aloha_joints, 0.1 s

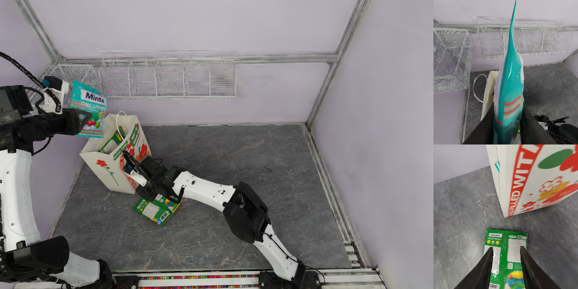R joints 58 129 111 -30 -2 -6, 310 207 125, 32 59 -75, 90 -44 3, 42. L joints 15 87 115 -62 26 11, 389 334 425, 83 -23 -50, -21 -97 9, 30. Camera -112 -59 881, 64 -1 -77, -2 -100 0
[0.261, 1.522, 2.011, -1.079, 0.455, 0.189, 0.31, 1.016, 2.250, 1.936, -0.529, -0.039, -0.104, 0.43]

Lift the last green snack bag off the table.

[0.203, 1.849, 2.461, -1.359, 0.402, 0.186, 0.24, 1.029, 2.348, 2.072, -0.713, 0.003, -0.008, 0.42]
